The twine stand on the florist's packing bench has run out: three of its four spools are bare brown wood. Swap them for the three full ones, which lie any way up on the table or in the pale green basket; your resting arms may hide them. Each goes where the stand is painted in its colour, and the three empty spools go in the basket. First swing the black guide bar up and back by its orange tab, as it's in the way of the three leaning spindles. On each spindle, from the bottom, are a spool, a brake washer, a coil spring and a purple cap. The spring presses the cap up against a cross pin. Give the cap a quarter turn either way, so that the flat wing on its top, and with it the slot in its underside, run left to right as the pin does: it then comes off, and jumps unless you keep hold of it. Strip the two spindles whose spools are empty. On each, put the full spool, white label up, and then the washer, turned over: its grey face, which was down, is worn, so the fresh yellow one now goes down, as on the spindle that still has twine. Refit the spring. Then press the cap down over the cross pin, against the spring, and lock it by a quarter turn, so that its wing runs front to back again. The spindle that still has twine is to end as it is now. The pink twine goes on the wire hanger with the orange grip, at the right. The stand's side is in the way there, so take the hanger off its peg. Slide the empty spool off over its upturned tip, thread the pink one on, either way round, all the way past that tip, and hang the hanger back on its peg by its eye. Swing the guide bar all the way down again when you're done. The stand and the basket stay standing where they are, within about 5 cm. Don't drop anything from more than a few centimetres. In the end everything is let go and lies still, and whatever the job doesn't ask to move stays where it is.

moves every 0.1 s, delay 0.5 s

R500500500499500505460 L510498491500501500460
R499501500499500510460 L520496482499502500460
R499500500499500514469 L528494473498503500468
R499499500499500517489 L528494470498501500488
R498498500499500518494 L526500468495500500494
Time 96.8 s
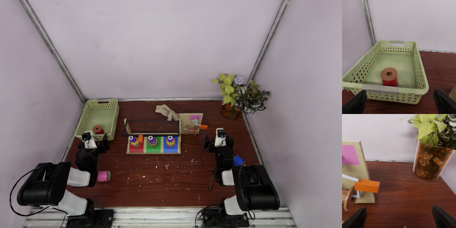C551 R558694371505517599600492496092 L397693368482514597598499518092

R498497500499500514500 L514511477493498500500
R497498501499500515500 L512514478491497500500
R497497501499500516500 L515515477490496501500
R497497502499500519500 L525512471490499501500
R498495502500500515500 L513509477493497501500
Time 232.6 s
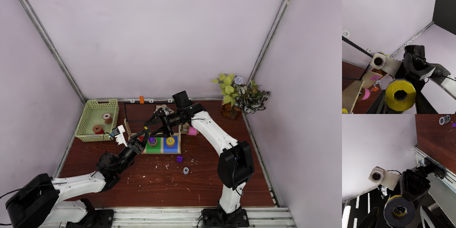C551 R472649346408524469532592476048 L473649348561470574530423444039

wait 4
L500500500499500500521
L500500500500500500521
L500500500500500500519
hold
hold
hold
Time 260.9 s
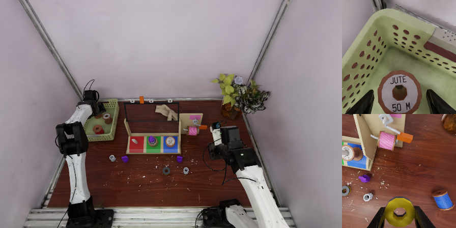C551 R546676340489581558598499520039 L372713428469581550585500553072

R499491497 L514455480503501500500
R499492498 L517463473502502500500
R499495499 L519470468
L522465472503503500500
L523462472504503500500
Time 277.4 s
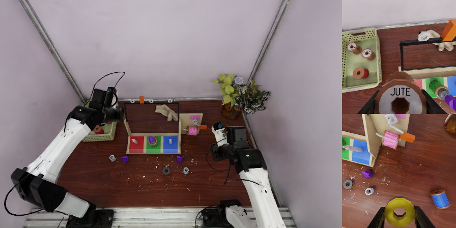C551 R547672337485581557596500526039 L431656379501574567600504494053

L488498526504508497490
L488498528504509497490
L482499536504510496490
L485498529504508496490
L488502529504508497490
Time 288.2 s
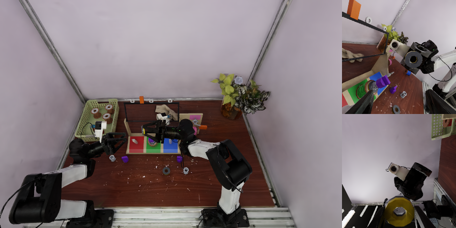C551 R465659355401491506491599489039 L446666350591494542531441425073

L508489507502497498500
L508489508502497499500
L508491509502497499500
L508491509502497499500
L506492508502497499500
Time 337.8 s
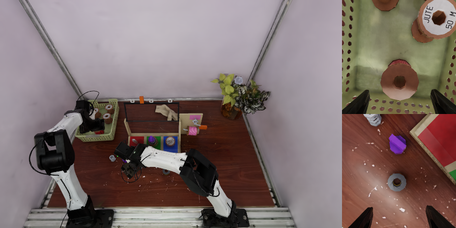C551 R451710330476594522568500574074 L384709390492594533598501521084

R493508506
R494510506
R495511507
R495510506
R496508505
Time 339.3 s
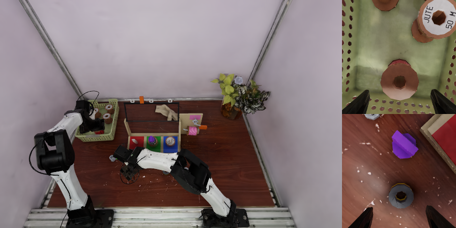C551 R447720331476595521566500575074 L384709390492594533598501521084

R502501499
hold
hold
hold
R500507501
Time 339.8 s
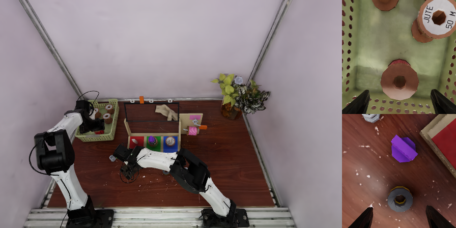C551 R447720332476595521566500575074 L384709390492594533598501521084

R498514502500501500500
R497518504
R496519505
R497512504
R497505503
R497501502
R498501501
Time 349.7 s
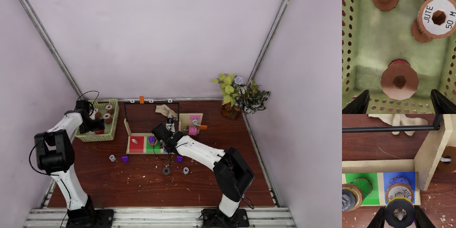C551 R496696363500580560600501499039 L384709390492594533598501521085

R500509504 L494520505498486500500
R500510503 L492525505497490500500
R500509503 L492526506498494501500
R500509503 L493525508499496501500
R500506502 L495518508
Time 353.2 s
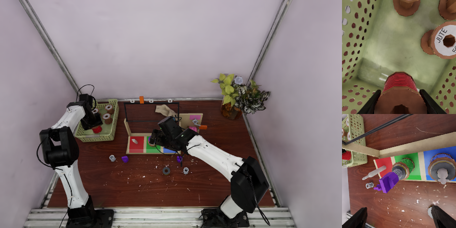C551 R482683353454578542585552496090 L384704393485596524589502546053

R474460490495498531500 L534467478511499473490
R473458489495498532500 L536469479512499472490
R472457487495497532500 L536466482514499472490
R472455488495497533500 L536464484515499471490
R473453488495497533500 L535462486516499471490
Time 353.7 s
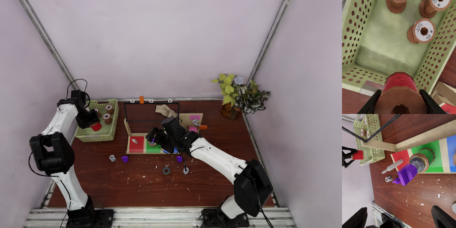C551 R476678350436568536570571490090 L389691387500596529587486547053

R472452488496497533500 L536462487516500471490
R470452488496497533500 L536462486516500471490
R465456491497497530500 L536462485516500471490
R460462495497497527500 L535461485517500471490
R462473499498497520500 L535460484517500471490
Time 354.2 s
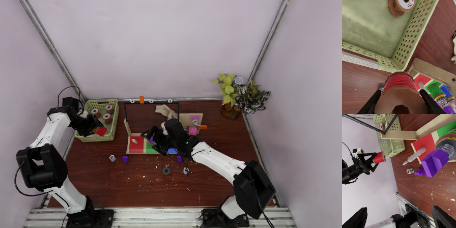C551 R468672348418548530545587481090 L401686375530589535575456549053

R465477502500498514500 L534459485517500471490
R477472503503499511500 L535458484517500471490
R486467502505500510500 L535457484517501471490
R493470501504500508500 L534457483517501472490
R495474500504500506500 L531457485517502474490
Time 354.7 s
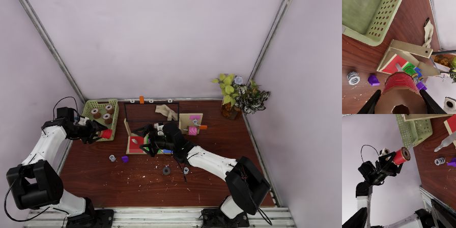C551 R457665345407525527518595474090 L412680365555571543553430547053

R495476500504500506500 L525460490516502479490
R495477500504500506500 L521461493515503482490
R496480499503500505500 L518464494514503484490
R497485499502500503500 L517467492514503486490
R499491499 L515469492513503489490
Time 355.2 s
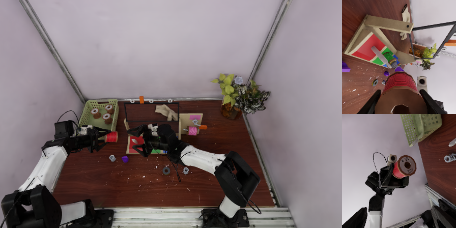C551 R451665346405520524512595472090 L423674356571546553524413543053

R500495500 L513469493514503491490
R501498499 L509471495513503494490
R501498499 L509474494512503495490
R501498499 L509475493512503495490
R501498499 L511476491512503495490
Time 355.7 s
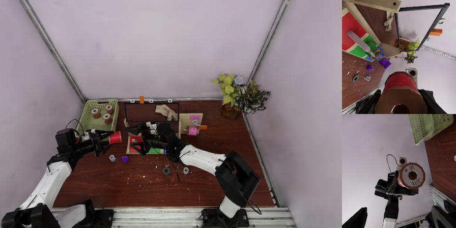C551 R449660346404515525508596475090 L430670352578527557504408538053

R501498499 L510477491512503495490
L508477494512503497490
L505478496512502499490
L504479496511502500490
R500503500 L503482496511502501490
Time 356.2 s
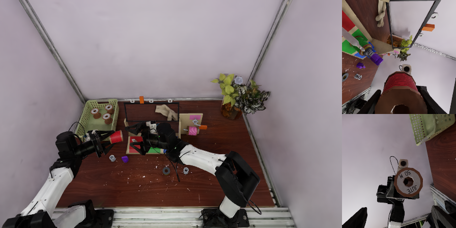C551 R449659346404514525508596475090 L432667351579518558495407536053

R500502500 L503483496510502501490
L503484496510502501490
L503486496509502501490
L503490497506502501490
L502495498503502501490
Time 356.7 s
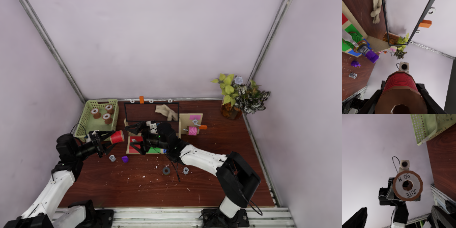C551 R449658346404514525508597475090 L434665350580514558491406534053

hold
hold
hold
hold
hold
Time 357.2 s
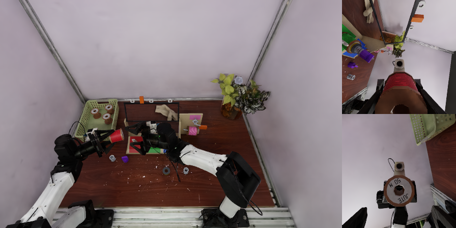C551 R449659346404514525508596475090 L434661349581510558492404527053

R493501501
R486501502
R480503504
R478510506
R484516507497501498500
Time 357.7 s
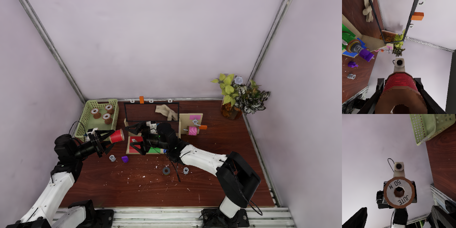C551 R449659346404514525508596475090 L435661349581510557493404526053

R487516507497501498500
R488513507498501498500
R487512506
R489513505
R490515505498501498500
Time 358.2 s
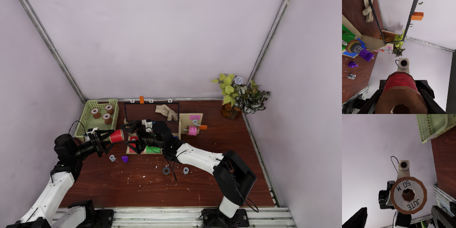C551 R444656346404512524506597477090 L435661349581510557493404526053

R490516506498501498500
R488515506498501498500
R490514505498501498500
R493513505498501498500
R496513504498501498500
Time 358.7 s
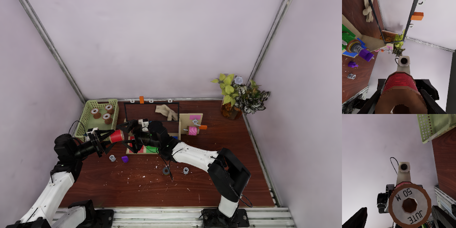C551 R440656347404512524506597477090 L435661349581510557493404526053

R497514504497501498500
R497515504497501498500
R497515504497501498500
R497513503498501498500
R499507502499501499460
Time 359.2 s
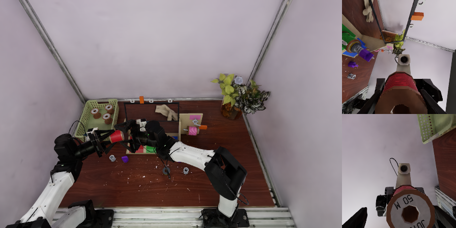C551 R438657347404512524506597477090 L435661349581510557493404526053

R500501501500500500460
R500499500500500500460
R500500499500500500460
R500500499500500500460
R500500499500500500460
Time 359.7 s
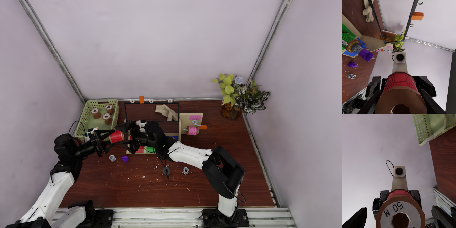C551 R437660348404514525508596475081 L435661349581510557493404526053

hold
hold
hold
hold
hold
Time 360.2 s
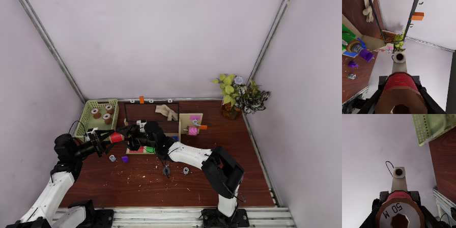C551 R437660348404514525508596475053 L435661349581510557493404526053

L500500501501500500521
L500500501501500500521
L500500500500500500519
hold
R501500502
R501499502
R501500502
R501500502
R510499501501501498490 L490500493
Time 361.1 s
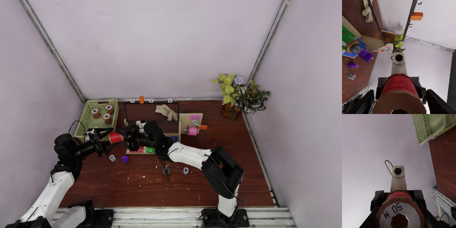C551 R437660348404514525508596475053 L435660349581510557493404526072

R518499500502501496490 L479499487500499500500
R518501498505502489490 L471500481501500505500
R516499498509503484490 L471502478501503511500
R511504500512504478490 L477505480502506518500
R508503503514504476490 L484512480501509521500
R506501503515504475490 L490522478498510522500
R506502502515504474490 L492526477497509523500
R507505502514505473490 L492525478498508524500
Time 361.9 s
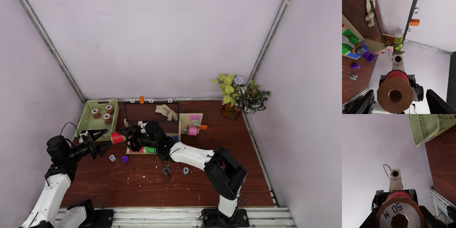C551 R440662348405520526513596475053 L427659347578511561495403525072

R508510504514505472490 L492520480500507526500
R509515506513505471490 L489518484500506527500
R509521507512506470490 L486518486499505527500
R509524507511506469490 L484517488499505527500
R509522506512506469490 L483518489498504527500
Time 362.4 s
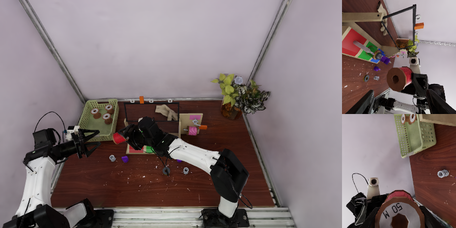C551 R441663349415540535538592487053 L418659344575531558523405521072

R510519507512506470490 L483518489498504527500
R512517507512506470490 L483517489499505527500
R513516508512506470490 L483514490500505527500
R513515507513506469490 L483512490500505527500
R513515507513506469490 L482511490500504528500
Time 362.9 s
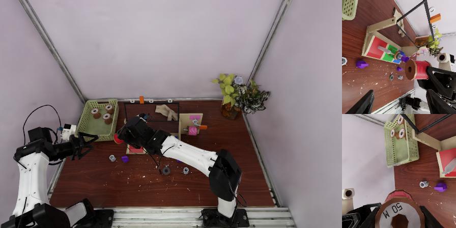C551 R441665351432557547563578497053 L413662341564552556555418514072

R514515506513506469490 L482511491500504528500
R515514507512506469490 L481511491501504528500
R516513507512507468490 L479511493501504528500
R517514508513507468490 L478511494501504529500
R518515507513507468490 L478513495501504529500
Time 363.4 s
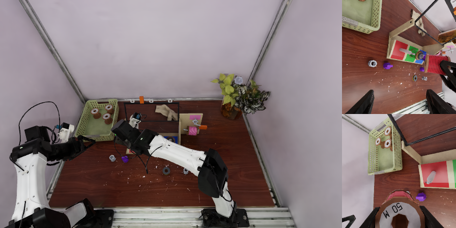C551 R441669353455566560584555502053 L406666339546570555579440511072

R519517507511506470490 L479514495500503527500
R517516508510505474490 L480515495500502524500
R516512506508504479490 L484512497499502518500
R514509505506503485490 L487511498499501513500
R511506505504502490490 L490509499499501509500
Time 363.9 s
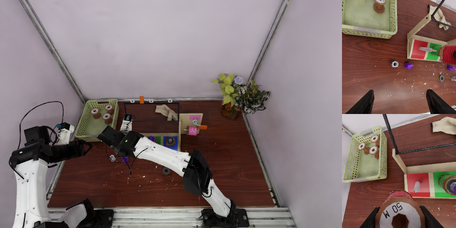C551 R442673355480567571596527502053 L401668336523579556595469505072

R508506505503502493490 L493509498499501508500
R508509505502501493490 L495509498499501507500
R508512506502502494490 L495509498499501507500
R507513506502501494490 L496509498498501505500
R507510504502501494490 L497508499498501504500
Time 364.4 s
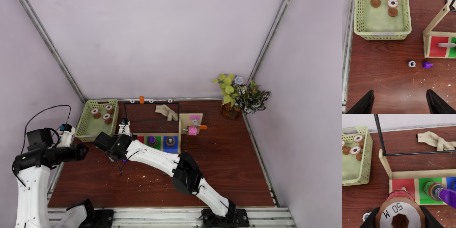C551 R445679357497563577600506499053 L396670335505582558600492502072

R506507504502501495490 L498508499498501502500
R507504504502501495490 L499508499
R507504504502502495490 L499508499
R508504503501502494490 L499506499
R507504503501501495490 L499504500
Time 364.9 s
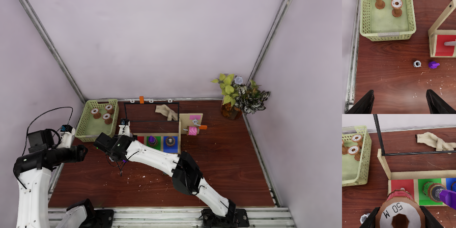C551 R445680358498563578600504500053 L394670335500581558600499501072

R506504502500501496490 L499502500
R504503502
R503503500
R501503500
R500502499
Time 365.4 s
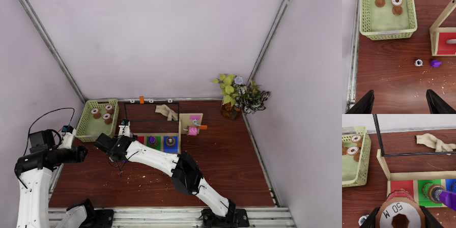C551 R445681358499562579600503499053 L394672334500582557600500501072

hold
hold
hold
hold
R497501498
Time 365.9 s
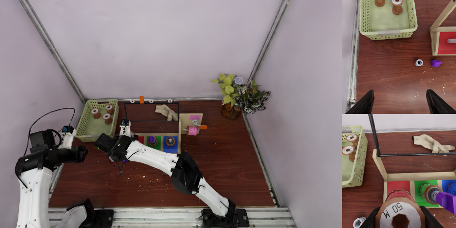C551 R447682359501562579600500498053 L394672334499582557600500500072

R495503496501499501490
R496505499
R498506502
R499503503
R497501502
R497501502
R497501503
R498503504
R499500504
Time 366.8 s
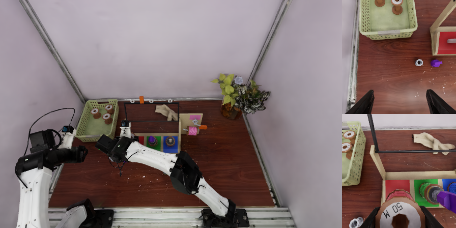C551 R447685359502562579600498499053 L394672334500582557600500500072

R499499503
R499497502
R499496501
R499496501
R499496501
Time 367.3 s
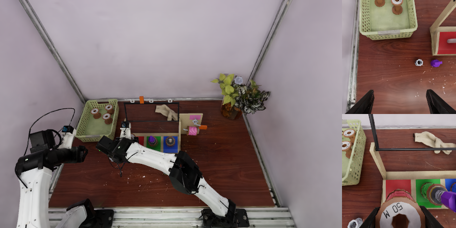C551 R446687359502562579600498499053 L394672334500582557600500500072

R500496501
R500496501
R500496500
R500495500
R500495499
R500495499
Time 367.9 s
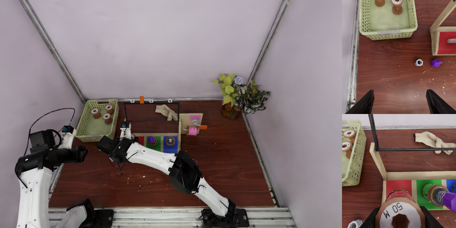C551 R446687360501561579600499499053 L394672334500582557600500500072

R500495499
R500498500
R500500501
R500502502
R500503503
R500501502
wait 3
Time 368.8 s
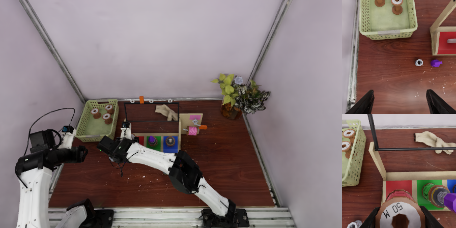C551 R446688360501561579600499499053 L394672334500582557600500500072

hold
hold
hold
hold
hold
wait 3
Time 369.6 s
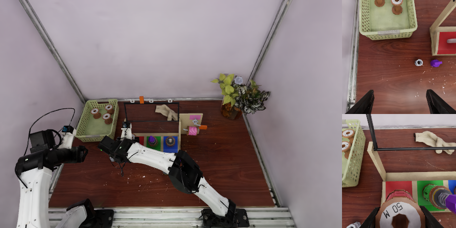C551 R446689361501561579600499499053 L394672334500582557600500500072

R500507503
R500512505
R500517507
R499519508
R499521508
R498523508
R499525508
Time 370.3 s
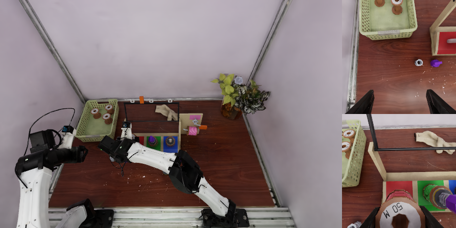C551 R446689361501561579600500499053 L394672334500582557600500500072

R499527509
R499531510
R499533511
R499535512
R499538513500502497490
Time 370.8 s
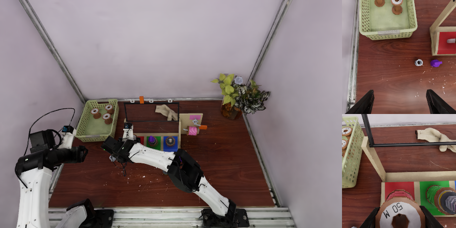C551 R446694363499561579600501499053 L394672334500582557600500500072

R499539513500502497490
R499538513
R500530510
R500525508
R500521506
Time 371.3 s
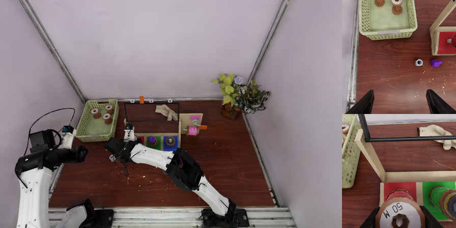C551 R446699365498561579600502500053 L394672334500582557600500500072

R500521506
R500521506501502499522
R500520506501502499522
R500518505501502499519
R502513501
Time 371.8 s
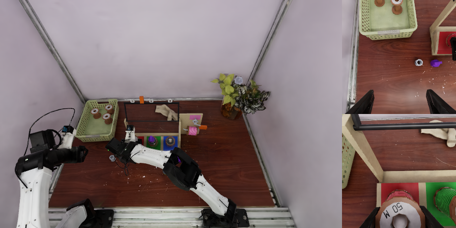C551 R446704367499561579600501500053 L394672334500582557600500500072

R502506497
R501500497
R500490489500499498500
R499481481
R499470473
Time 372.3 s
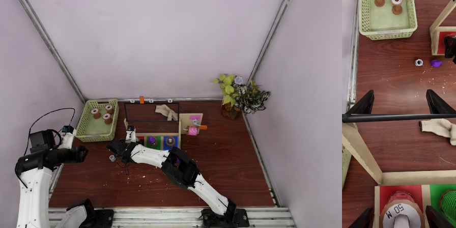C551 R446708369500561579600502499073 L394672334500582557600500500072

R499457468
R502445467499500503500
R507436468499502506500
R519443470495505507500
R530457469491507506500
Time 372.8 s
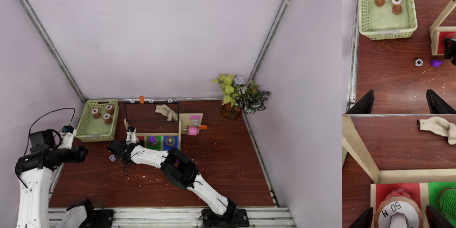C551 R446710368503561579600498498073 L394672334500582557600500500072

R534473471488507505500
R539488469484507504500
R541497467481507504500
R541499467481507505500
R540500466481507506500
